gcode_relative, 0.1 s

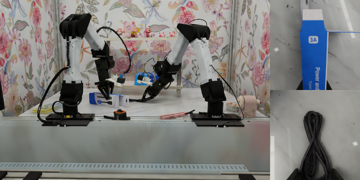R 333 -7 14, 14 69 -71, 98 -21 -1, 45. L 247 178 46, -9 -19 -98, -91 41 0, 21. Camera -1071 -17 333, 98 4 -19, 4 -100 -1

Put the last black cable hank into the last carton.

T1 G91 G1 X0.8 Y-0.9 Z8.9 A-0.7 B-0.9 C-0.2 S33.8
T2 G91 G1 X-0.5 Y2.2 Z14.9 A0.1 B0.3 C-0.3 S19.0
